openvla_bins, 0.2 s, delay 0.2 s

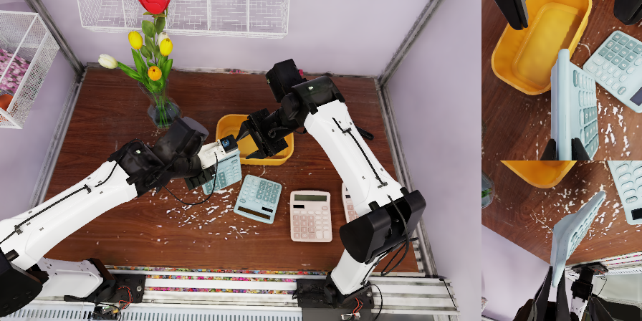R 10 -33 688, -62 37 69, 50 87 -2, 45. L -76 7 719, 39 -1 92, 41 90 -16, 14. Camera 840, 2 -44 -90

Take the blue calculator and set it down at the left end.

128 135 131 134 133 108 128 112 133 131 110 137 137 0
